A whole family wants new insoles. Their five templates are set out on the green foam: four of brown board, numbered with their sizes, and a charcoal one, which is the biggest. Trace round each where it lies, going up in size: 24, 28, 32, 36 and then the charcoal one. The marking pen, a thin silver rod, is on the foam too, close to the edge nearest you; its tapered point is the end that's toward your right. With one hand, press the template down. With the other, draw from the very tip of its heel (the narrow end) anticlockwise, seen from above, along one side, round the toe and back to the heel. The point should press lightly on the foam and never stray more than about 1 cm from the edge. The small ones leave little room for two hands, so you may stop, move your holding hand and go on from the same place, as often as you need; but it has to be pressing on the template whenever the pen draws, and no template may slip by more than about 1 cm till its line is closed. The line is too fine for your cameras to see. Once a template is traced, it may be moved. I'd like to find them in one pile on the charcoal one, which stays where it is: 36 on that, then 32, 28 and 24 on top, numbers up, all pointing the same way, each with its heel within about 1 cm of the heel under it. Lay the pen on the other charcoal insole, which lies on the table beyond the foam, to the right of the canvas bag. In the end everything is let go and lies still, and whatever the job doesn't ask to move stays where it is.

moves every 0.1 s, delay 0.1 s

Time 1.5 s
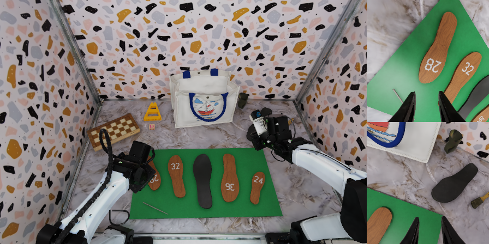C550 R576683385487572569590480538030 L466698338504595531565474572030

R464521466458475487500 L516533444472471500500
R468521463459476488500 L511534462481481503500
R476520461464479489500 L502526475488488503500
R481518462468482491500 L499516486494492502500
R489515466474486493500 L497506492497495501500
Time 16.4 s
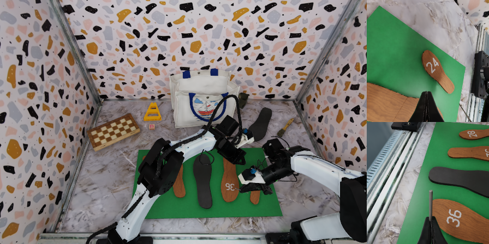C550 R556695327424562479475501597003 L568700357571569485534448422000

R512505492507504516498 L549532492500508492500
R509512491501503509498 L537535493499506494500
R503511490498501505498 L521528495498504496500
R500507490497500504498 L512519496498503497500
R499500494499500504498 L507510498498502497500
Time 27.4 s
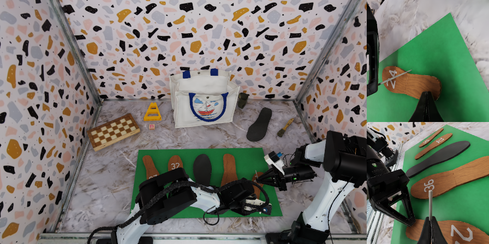C550 R577706343406534497513545588003 L571717327571565526481554418000

R526503534507514501498 L459564484491500524500
R528502535507515502498 L459564485491500524500
R524502537507513502498 L459563485491500525500
R519502537507511502498 L459562485491500525500
R512502535507508501498 L459563485491500525500
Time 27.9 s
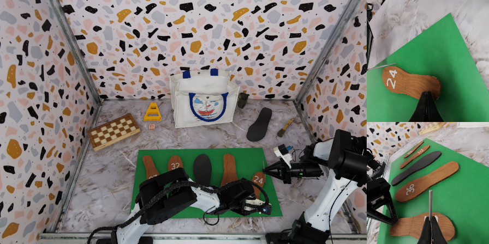C550 R586706355406531515528545585002 L571717327572565526481554418000

R508502534506507501498 L459563485491500525500
R504503530505504500498 L459563485491500525500
R501503527505501499498 L459562485491500525500
R495504523504498499498 L459563485491500525500
R490504520503497498498 L459563485491500525500
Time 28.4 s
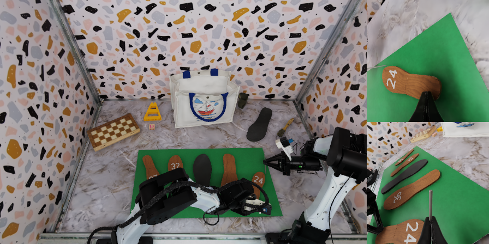C550 R588706365407530519532546583002 L571717327572565526481554418000

R485504515503496498498 L459563485491500525500
R481504512503494497498 L459563485491500525500
R478503505503493498498 L459563485491500525500
R476502499503492498498 L459563485491500525500
R477502491502491499498 L459563485491500525500
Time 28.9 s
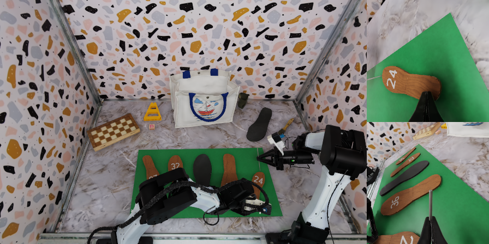C550 R581706368406532512526546585002 L571717327572565526481554418000

R477501485502491499498 L459563485491500525500
R476500479503490500498 L459563485491500525500
R475500473503489501498 L459563485491500525500
R478501469504488500498 L459563485491500525500
R481502467504487499498 L459563485491500525500
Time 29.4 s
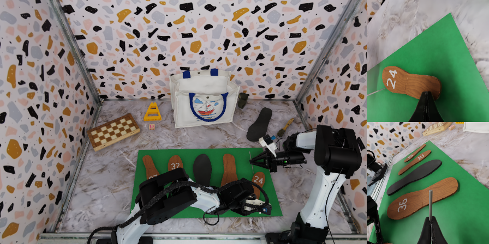C550 R573706363405530503517547587003 L571717327572565526481554418000

R485503463503487498498 L459563484491500525500
R487504458503486497498 L459563485491500525500
R489504455502485495498 L459563485491500525500
R491504455503484493498 L459563485491500525500
R490503459503484494498 L459563485491500525500
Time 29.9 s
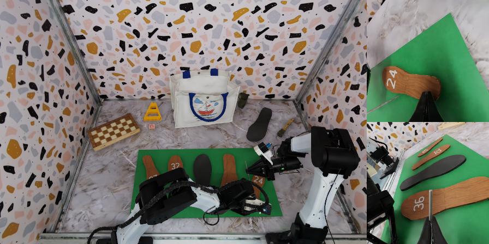C550 R567706351405528491505547588002 L571717327572565526481554418000

R489503462503485495498 L459563484491500525500
R489503468503487496498 L459563485491500525500
R490503472503488496498 L459563485491500525500
R494502481503491496498 L459562485491500525500
R497502488503494497498 L459563485491500525500
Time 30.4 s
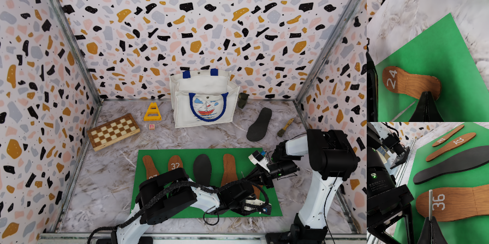C550 R562706341408531478494546589003 L571717327572565526481554418000

R499494494501497499498 L459563485491500525500
R498486497500500501498 L459563485491500525500
R498479497 L489518495497500508500
R499472498502499501498 L518473506503500491500
R499471499502500502498 L519467506503500490500
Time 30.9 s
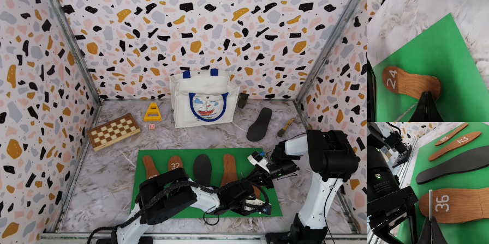C550 R562704340408532477493546588003 L571717327572565526481554418000

R500472499503500503498 L519461506503500490500
R506474500503502505498 L515455506499501489500
R512472503504505507498 L510450505495501489500
R517473504505507507498 L502449505483501491500
R519473503505508507498 L495450506473500493500
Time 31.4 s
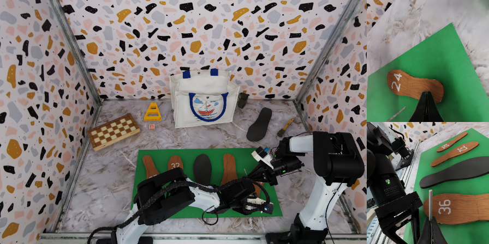C550 R564697341407530479494544589003 L572713326574563523481552417000

R522479502508509504498 L487459513457496497500
R525485502511511501498 L481469513445494501500
R522487501514514500498 L484474514436494502500
R517489498514516501498 L487476514431494502500
R504489497517513503498 L498487515438498503500
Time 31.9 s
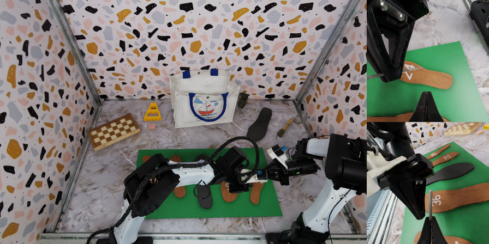C550 R575692342404529499509535593003 L568699338576565492492497400000

R494487498519511505498 L503497515445502504500
R485487499519507505498 L514502517459505502500
R481487499519503505498 L521503520469505499500
R479493502519499504498 L525507519480502499500
R480498505518497502498 L526512518487500501500
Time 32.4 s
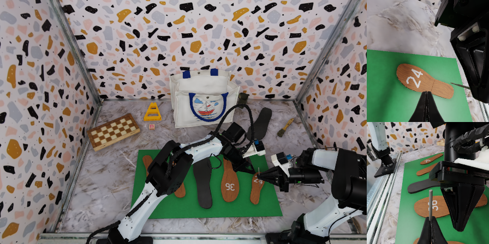C550 R571690339404526510515518597003 L575703349575557466493455411000

R485508510515496499498 L522515509489496505500
R489514515513497495498 L520516503489493508500
R492519510508497495498 L514515497490493508500
R492524501503496495498 L515514496493495506500
R494521496500497497498 L511506499496497503500
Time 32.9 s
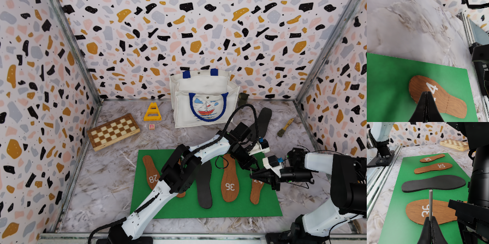C550 R566694341405529507509504600003 L583711353573557463501445416000

R496517494499498498498 L508498504498498500500
R498509496 L504493505
R498505498 L504492504
R498503498 L503493503
R498502498 L502494504
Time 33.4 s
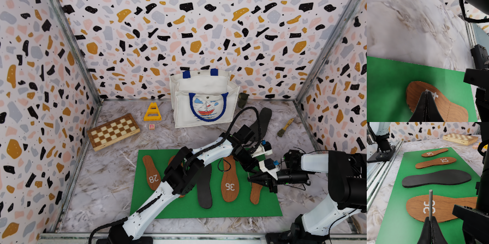C550 R565699340405531505507506600003 L585712352573558463503443418000

R498502497 L502494504
R498502497 L502494504
R499501498 L502496502
hold
L499502499
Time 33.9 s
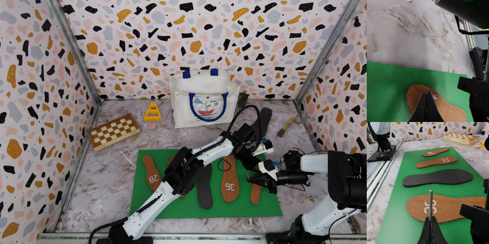C550 R565700340405531505507506600003 L586710353574557464502444417000

L499502499
hold
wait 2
R500501499 L499504500
R499503498 L499508501499500500500
R499504497499499500498 L498512501
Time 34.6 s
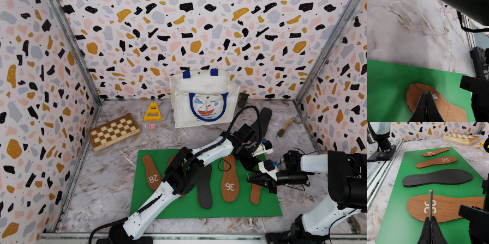C550 R565700340405531505507506600003 L586711353573557463503443418000

R499505498 L498516500499500501500
R499505498 L497516501499499501500
R499506498 L496515501499499502500
R499506498499499500498 L492524500499498506500
R499507498 L489533500499497509500
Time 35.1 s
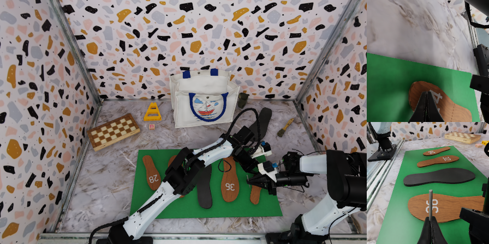C550 R564701339405531504506507600003 L585715352572558462504442419000

R499507498 L484542499498497513500
R498507498 L479551498497496516500
R499510496499498497498 L476556497497496518500
R500514495499498495498 L474561495496496520500
R500510489498496495498 L474560496497496519500
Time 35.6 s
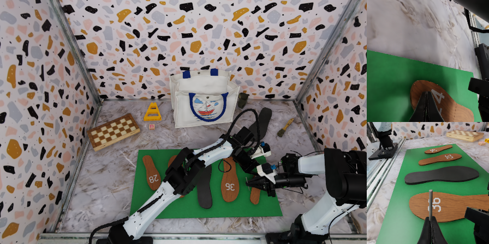C550 R564704338405532502505508600003 L585716352572558462505442419000

R499505482497494496498 L474560496497496519500
R496505476496492494498 L474560496497496519500
R494506471495490493498 L474560496497496519500
R494506470495490492498 L474560496497496519500
R494506471495491491498 L474560496497496519500
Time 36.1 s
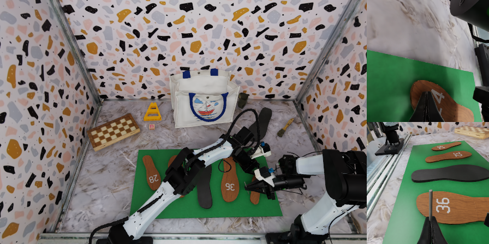C550 R562704333406535495498507600003 L585716352572558462505442419000

R496506474496492492498 L474560496497496519500
R498506477496493492498 L474560496497496519500
R502505481496496493498 L474560496497496519500
R504505481497497494498 L474560496497496519500
R506506481497497494498 L474560496497496519500
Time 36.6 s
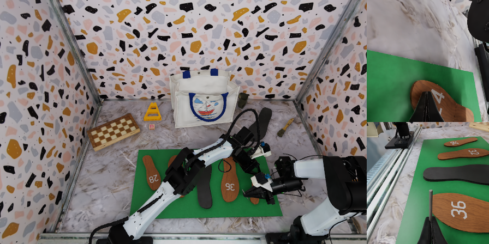C550 R560705326409540488490507599002 L585716352572558462505442419000

R508505483497498494498 L474560496497496519500
R509506485497498494498 L474560496497496519500
R510506484498499493498 L474559496497496519500
R512506486498500494498 L474560496497496519500
R513506487498500493498 L474560496497496519500
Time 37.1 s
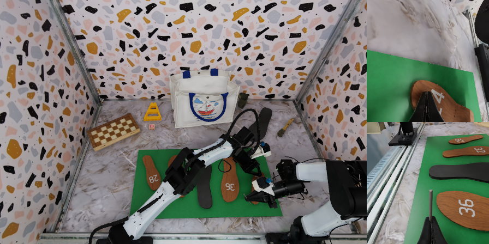C550 R562705322411543487489506599002 L585716352572558462505442419000

R513505491498501494498 L474560496497496519500
R513505493499501494498 L474560496497496519500
R510504495499501495498 L474560496497496519500
R507503497499500496498 L474560496497496519500
R502495498498500499498 L474560496497496519500
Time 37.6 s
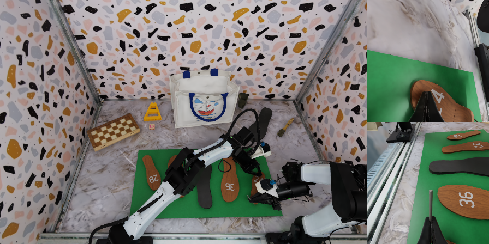C550 R564705322411545490492506599002 L585716352572558462505442419000

R500487499497501502498 L474560496497496519500
R500480498497501502498 L491517501501498505500
R500474499498501502498 L508474506504501492500
R500475499498501502498 L508468505505501491500
R500478498496500502498 L509462506505501492500
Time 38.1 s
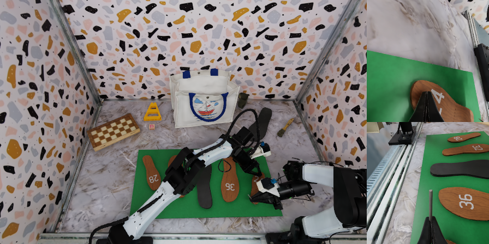C550 R564701321411545489491507599003 L585716352573557462504441419000

R500478503493501504498 L497460503504501494500
R500476508491501505498 L486457500503501495500
R492476522488503507498 L461458494500501498500
R485478532485504509498 L442454494500501499500
R475481542483507509498 L426454496502499499500
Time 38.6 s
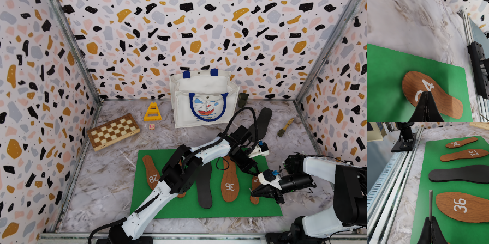C550 R564695325410542486491513599003 L579712350571558460505439421000

R469483550482509507498 L418456496505497500500
R462486557483511505498 L409465490507495502500
R456488563484512503498 L405471487509495504500
R448490565486512502498 L405479487513497506500
R442491567488511501498 L406484489516499509500
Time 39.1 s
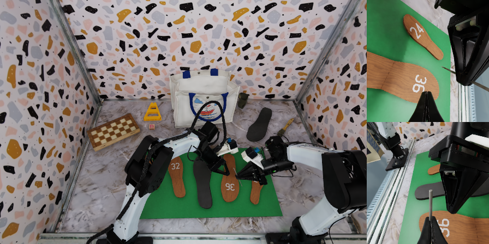C550 R550693342409537484496532595003 L543701346571562465515439422000

R432488567492510503498 L412492490520502512500
R425486567496509505498 L415499488522504515500
R417484564499508507498 L424504492526506516500
R412481563502508509498 L429507496529507517500
R408478561504508512498 L434509500533507516500
